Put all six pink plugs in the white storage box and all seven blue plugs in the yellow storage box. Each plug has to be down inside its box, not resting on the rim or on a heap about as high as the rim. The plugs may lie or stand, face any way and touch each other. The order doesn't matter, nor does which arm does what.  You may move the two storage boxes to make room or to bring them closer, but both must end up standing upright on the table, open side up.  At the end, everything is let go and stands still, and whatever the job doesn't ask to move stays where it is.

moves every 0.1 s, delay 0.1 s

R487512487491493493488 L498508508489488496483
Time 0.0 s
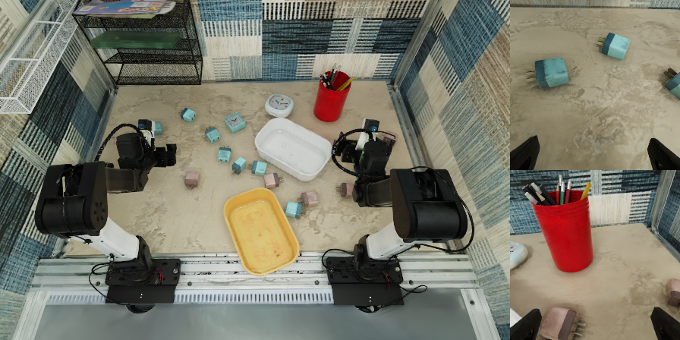C559 R575688391507525597599505491092 L418701392510554584599494492092

R474524475482486487488 L497516516479477493483
R463518469481480481493 L501508532477468491491
R459510470482476478500 L502499539478462492500
R460509469482473475500 L502496536481458493500
R461509469481471473500 L501497531483457495500
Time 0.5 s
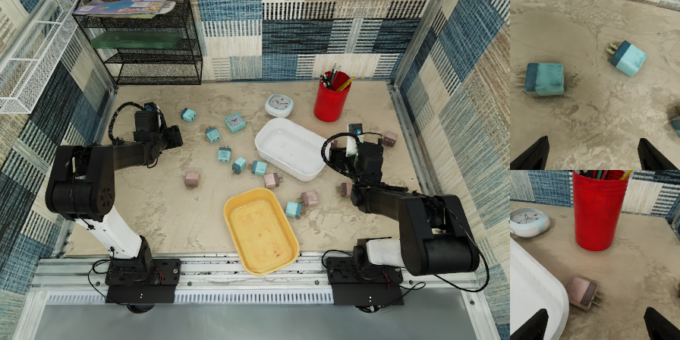C559 R563690382493540591598486514081 L423699408493569572596486522076

R460507468482467470500 L499501525486457498500
R460506466482463468500 L498502522487459500500
R459508462482458465500 L498501521490463502500
R458509460482453464500 L499499521493466503500
R456507459485449464500 L499501520496471504500
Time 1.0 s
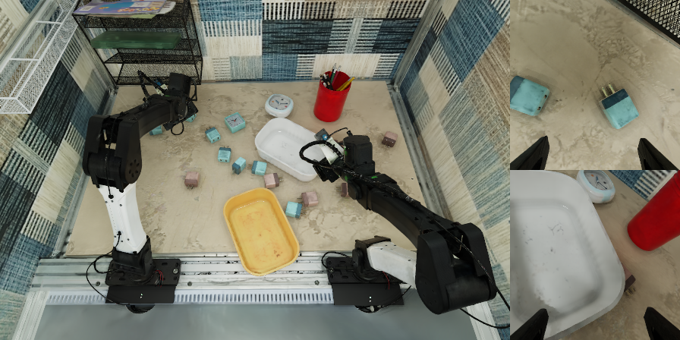C559 R548689374475560576575462554081 L428696424470575559579486559076

R456504459487446465500 L501504521497475505500
R454505460489444468500 L503513521499483504500
R453504461491443470500 L505519523500490503500
R447509470496446475500 L501518511499494503500
R442514479499449480500 L498511504499496503500
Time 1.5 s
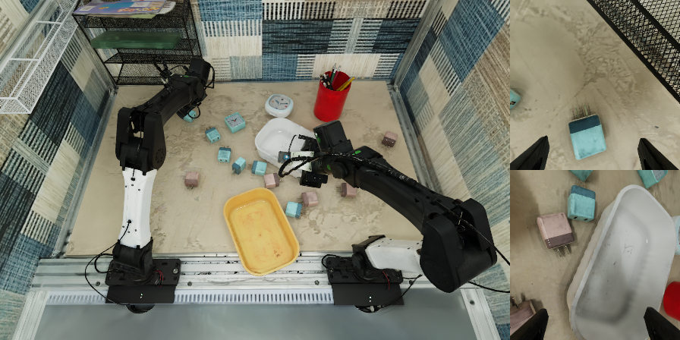C559 R528688363462581546506453588081 L432698436458574552565484574076

R458527487497464486500 L495503497498497503500
R475536492495478490500 L495499496499498503500
R491525495496489495500 L495499496499498503500
R494510498499494499500 L495499497499498503500
R495500498500496501500 L495499497499498502500
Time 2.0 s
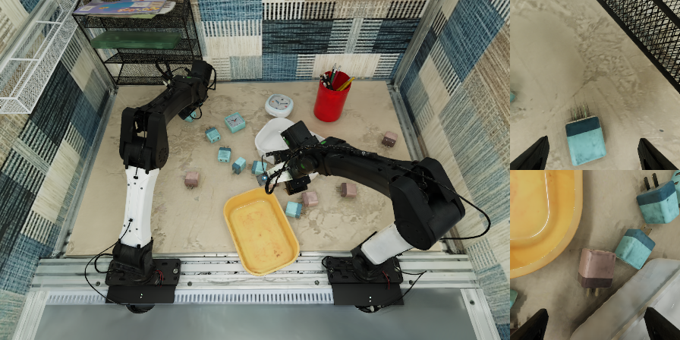C559 R515699360464589527467461586081 L432700437457575551564485575076

R496500497499497501500 L496499497499498502500
R497500496 L496499497499498502500
R497500495 L496499497499498503500
R498500496 L496499498499499502500
R498500497 L497498499
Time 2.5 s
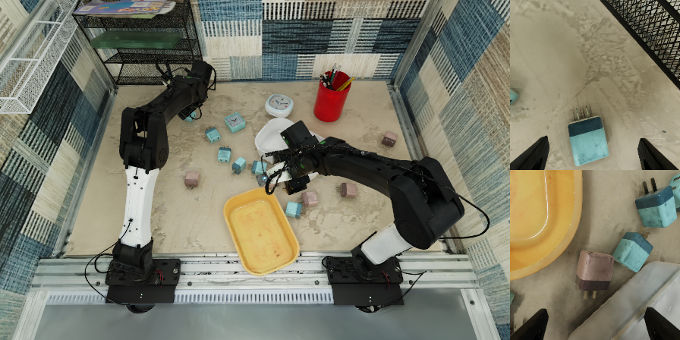C559 R514699360462589526465460585081 L431700436456575550563487576076

R499501497 L498498500
R500501498
L500498501
L501498501
L501498501
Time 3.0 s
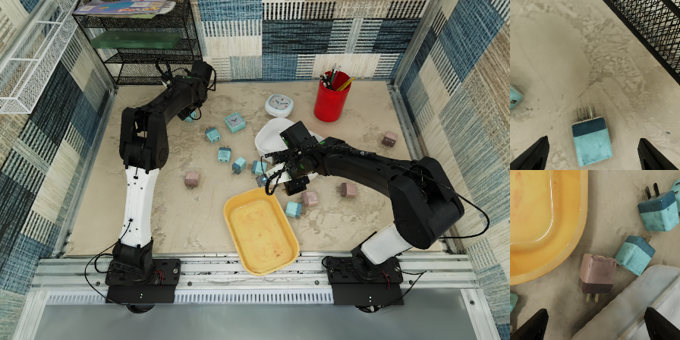C559 R514699359462589525464461585081 L431700436455575549563488577076

L501498501
L500498501
R500498501
R500499501
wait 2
R493509508502501501500 L502515502501498500500
R486518516504502502500 L503530503502496500500
R487526518503502502500 L503539503501496500500
R491528516503503501500 L504548500499497501500
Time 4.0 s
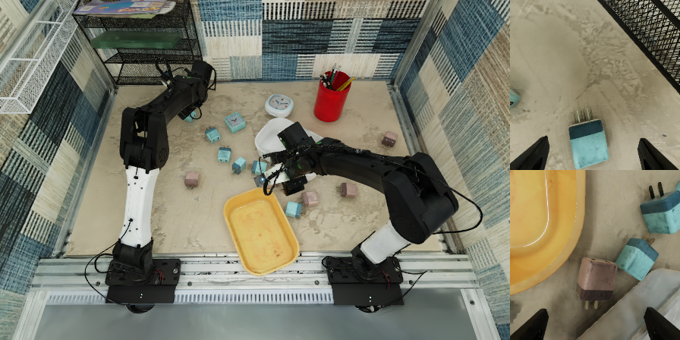C559 R512704362462589524464461585081 L431702437454573551561485577076

R497523511502503501500 L503544497497498501500
R500522506500503500500 L501534497
R502516503 L500522499
R503511502 L500516498
R503507501 L500516497
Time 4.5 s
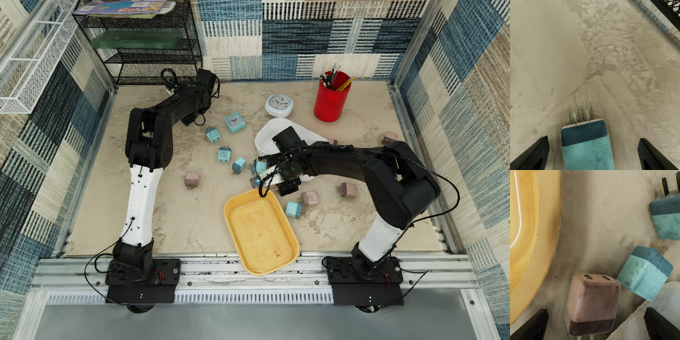C559 R510710364461589525464461585081 L432709438454573550561486578076

R504506500 L500517496
R505507499 L500517496
R505507499 L500517496
R505506499 L500516496
R503504500 L500512496
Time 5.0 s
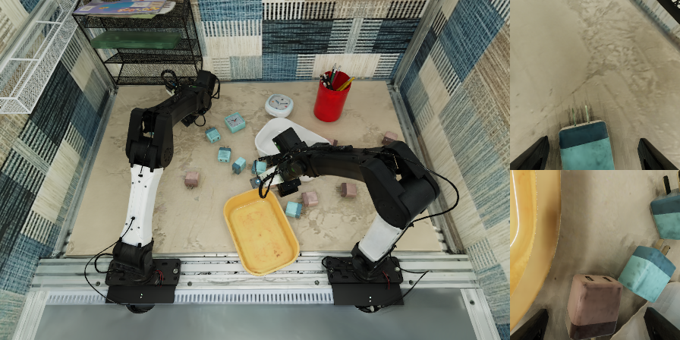C559 R510711364461589525465461585081 L432711437453573549560486579076

R502502501 L501506498
hold
L501498501
L500498501
hold
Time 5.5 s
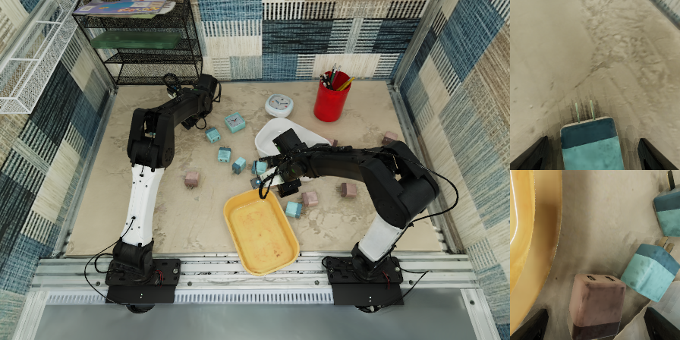C559 R510711364462589526466461585081 L432714437453574548560487579076

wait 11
R500500499500499499460 L500499500500500500460
R500500500500499499460 L500499500500500500460
R504486492497501497460 L502480496498502500460
R507471483493502495460 L505461493497504500460
R510448486488513497461 L512444484495510499460
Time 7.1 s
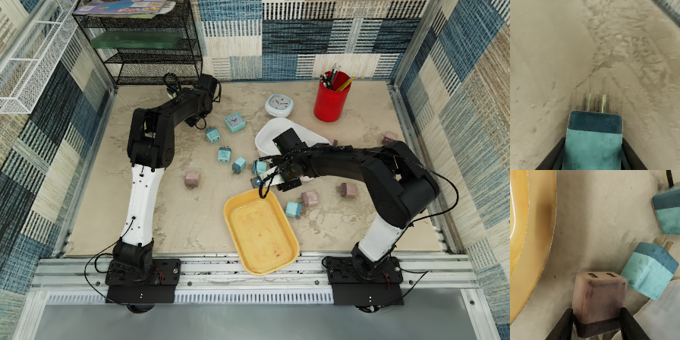C559 R511710364463589525466462586025 L432714436452574547560489579042

R510431491484523499490 L521429476495516498460
R504424512483535503500 L536422463496524497490
R503429525481542504500 L547426450496530497490
R504454541479550504500 L555448436493537498490
R505478551475554504500 L559465430490542499490
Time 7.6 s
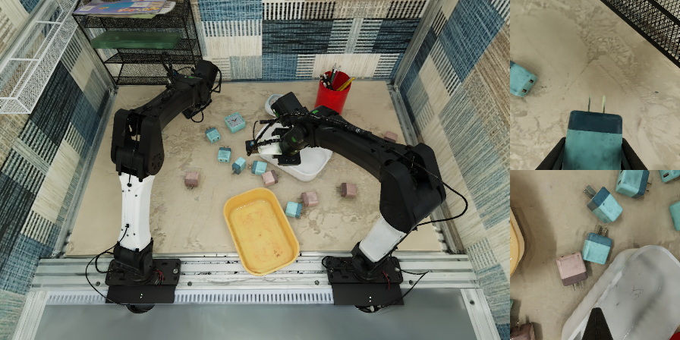C559 R510682374467591524503475597000 L443688421465578553579494561042

R501509560478553506500 L558479426489546500490
R497525568483550508500 L558484426490549500490
R498545548488536506500 L557487424491552500490
R499557530492522503500 L558486424492554500490
R499550511496511502500 L558486423494556499490
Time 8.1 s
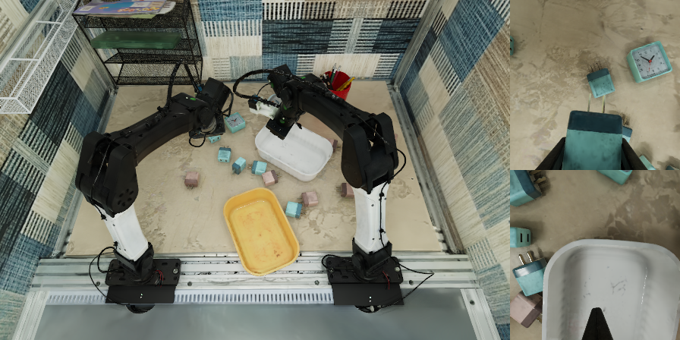C559 R512696396476595518555498584000 L463683389494586551600503507042

R497540507499506501500 L557487421495558499490
R496529505501503502500 L558488422497559498490
R496522504501502501500 L560488425500559496490
R496513503 L563496428502557494490
R495506504 L564503429504555493490
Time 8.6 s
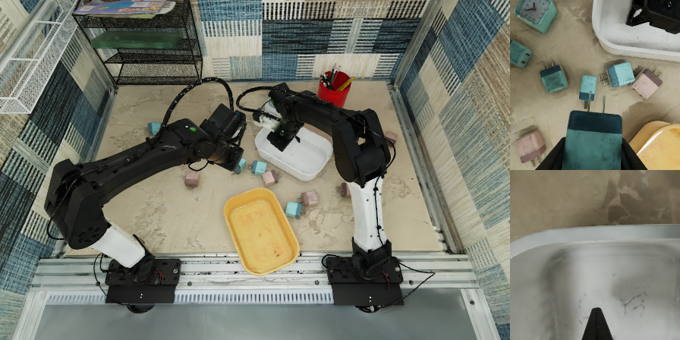C559 R513710395478596515559501581000 L484680359527588539580502440042

R496500504 L558524438504549492490
R496499503 L553539446503542492490
R497499502 L537547462502529493490
R497500502 L529547475501520494490
R497500502 L523540487501512493490
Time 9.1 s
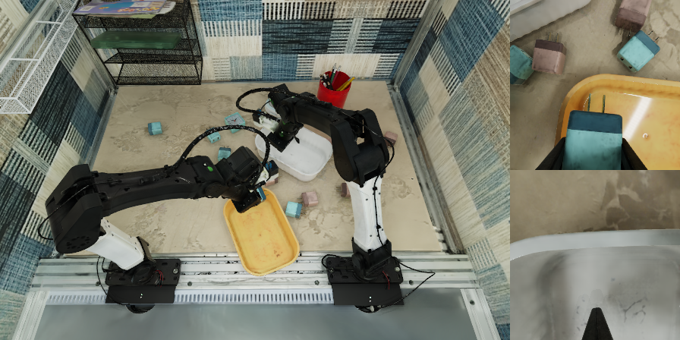C559 R513710396478596516559500581000 L497698338540589522544502410042

R497500501 L520532493501508493490
R497500499 L515525495500505493490
R496500498500499501500 L511522495500504495490
R496500498 L509513495499504495490
R497500498 L509505495499504495490
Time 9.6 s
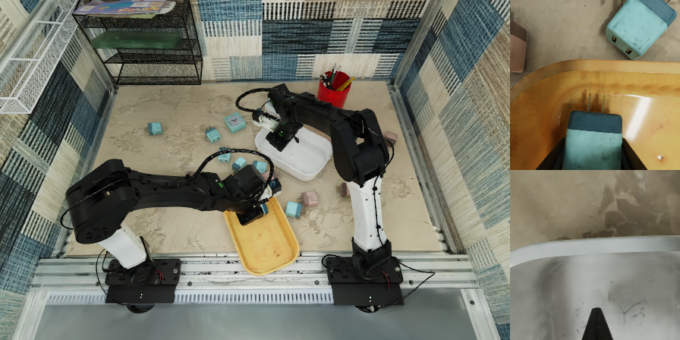C559 R512710396477596517559500580000 L498711337540589520541502409042

R498500498 L509500496500504495490
R498500498 L507500495499504496490
R498500498 L506501494499503496490
R498500498 L505501494498503496490
R498500499 L504501494498503497490
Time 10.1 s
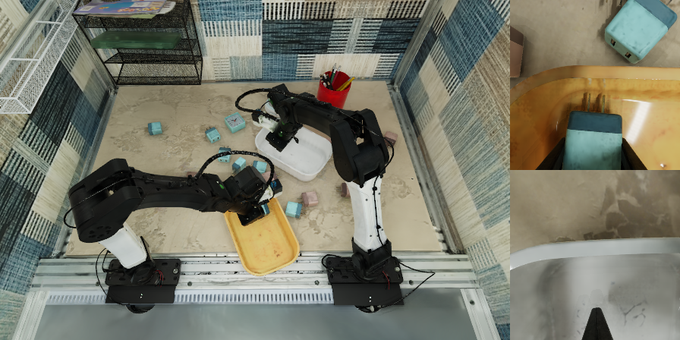C559 R512710396477596517559500581000 L500711337542588520540502408042

L504499496499502498490
L502499497
hold
hold
hold
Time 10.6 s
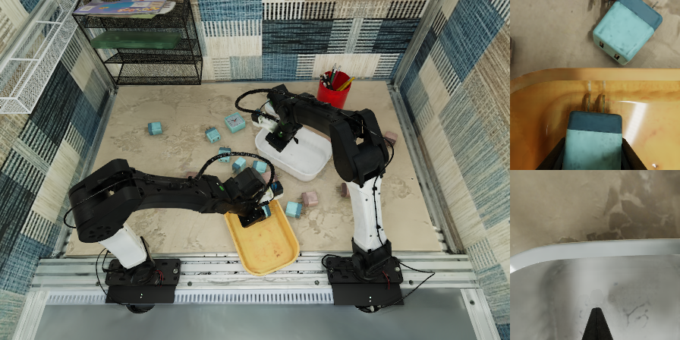C559 R512710396476596516559501581000 L501711335544588518538500408042

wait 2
R505482497499501499500 L500498501500500500514
R510465493497501498500 L500496501500500500512
R522447493498492500500 L495485499499500502511
R533431494500482503500 L490474497498499504500
R554434499502473507540 L489453500497505505500
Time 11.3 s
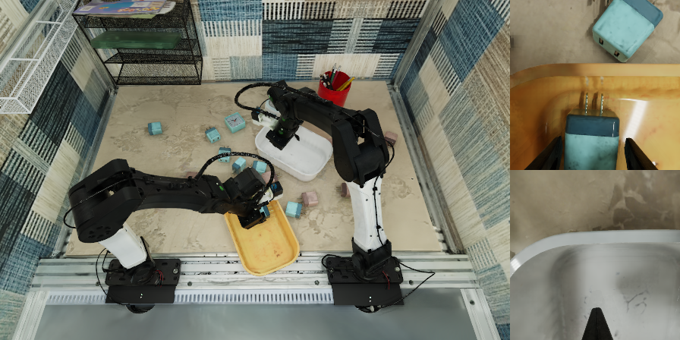C559 R515703394476596511554504584000 L499710335542589517538500407054

R570443503504468509540 L491437505498512504500
R576465501503464511540 L493439524498519503511
R574483496502461512526 L489451540498524504511
R572491500505466512518 L484475555497527505506
R572499507508473512506 L482496560495530506500
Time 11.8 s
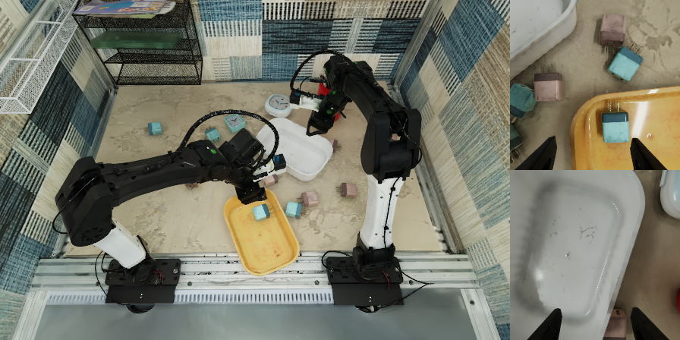C559 R547689401462592508524502597064 L501686351547587513522503403063

R557515502504484509500 L482511564496526504500
R541526495500492506500 L485513568498522500500
R515520491498495504500 L489521547498515499500
R498512491498495503500 L492529528497509499500
R496503495499496502500 L495524505495506500500
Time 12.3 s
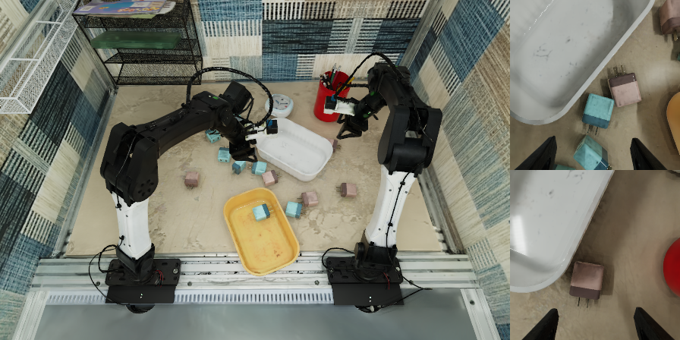C559 R565696402456589506516501599064 L496692378546589505505503400063

R496500496500498502500 L500514498496504499500
R496500495 L501506497497502499500
R497500494 L501502498
R498498495 L500503497
R498497496 L499503497497501499500
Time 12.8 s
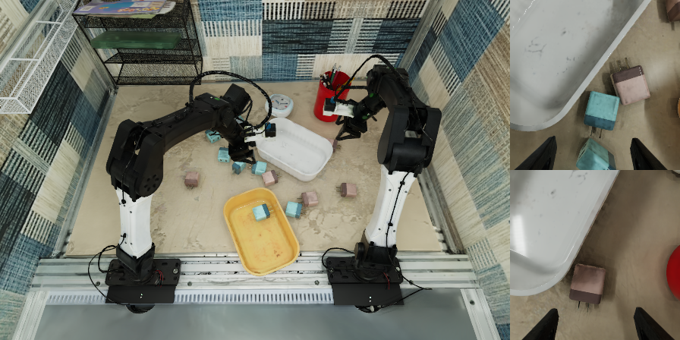C559 R564697401454589506513500599064 L496696378546589501501501400063

R499497497 L499503497
R499497497 L499503498
R500497497 L498503499
R500497497 L497502499
R500498498 L497500500
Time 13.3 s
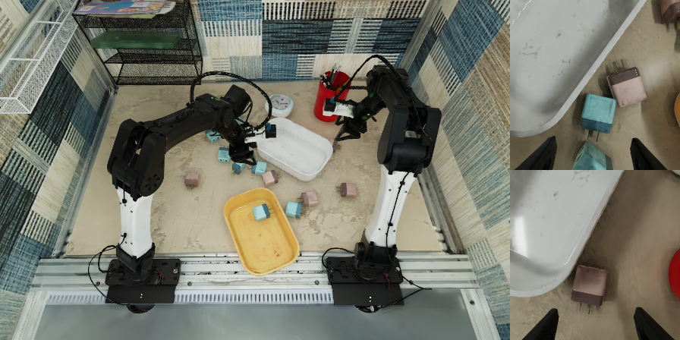C559 R563697401454588505513501599064 L496697377547588499499499400063

R500497499 L498499500
R500497500
R500497500
R500497501
R500497501
R500497501
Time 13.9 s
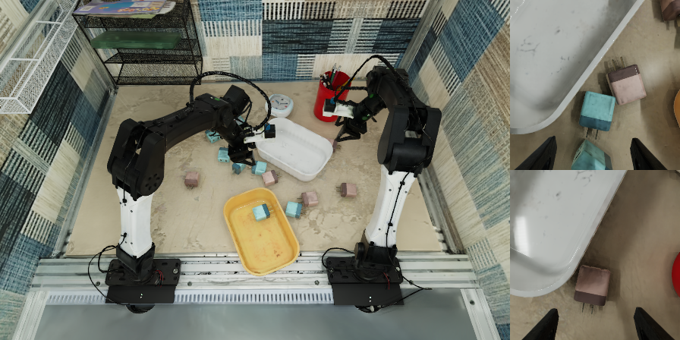C559 R563697400454588505513502599064 L495697377546589498500498400063

R501498501
hold
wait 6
R505516503502499500500 L499509503503499499500
R510533505504498499500 L498520506506498497500
R505544501503497499500 L502536501504498498500
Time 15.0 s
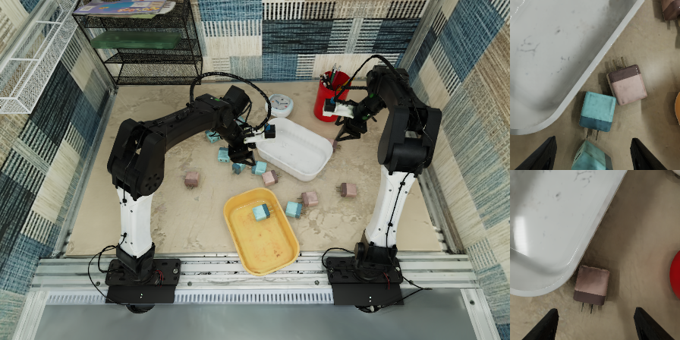C559 R563699400454588505512501599064 L495700377546589499500498400063

R499547500501497500500 L508540499503499499500
R497540501 L511531504503499499500
R497536501499499500500 L510530504501499500500
R498530500 L506525501
R498525501 L504518499
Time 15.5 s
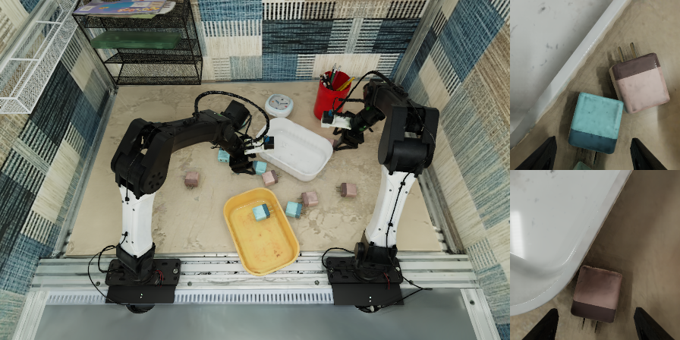C559 R564708399454588506511499599064 L495710377547588500501499400063

R498520500 L503511499
R498519499 L503509498
R499519498497500500500 L503509498
R499519498497500500500 L502510497
R499517497497500500500 L501509497
